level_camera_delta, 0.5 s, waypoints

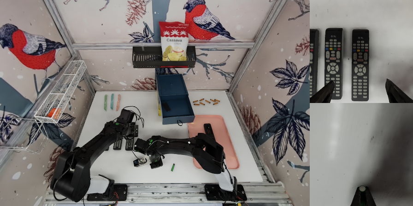R -6 867 267, 1 100 0, -26 0 97, 9. L -166 774 423, -1 89 45, 100 1 0, 79. Camera 880, -1 77 64, 100 1 0

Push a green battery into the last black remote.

R517447503501513501491 L500500500500500500501
